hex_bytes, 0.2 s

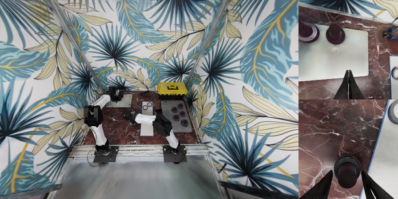R -137 847 370, -9 92 38, 96 -1 26, 65. L -330 782 613, 15 85 51, 98 -20 5, 0. Camera 888, 1 79 62, 100 -2 0

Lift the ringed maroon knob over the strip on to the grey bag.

7FC7FF8078008008004FB91D7AC8B1867874879CE9
